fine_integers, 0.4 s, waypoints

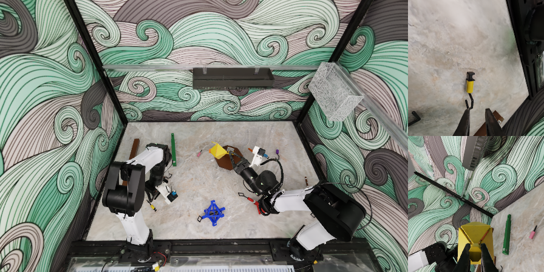R 326 -53 223, 81 56 17, 40 -30 -87, 12. L 197 296 68, -43 24 -87, -72 49 49, 20. Camera -135 75 876, 65 -1 -76, -1 -100 1
32642,-5262,22313,-14657,3496,-11955,1248,19738,29594,6758,13184,-24696,-6168,2049

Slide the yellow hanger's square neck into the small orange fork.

32651,-5256,22270,-14680,3478,-11974,0,18301,30562,1287,12980,-24720,-5952,2100
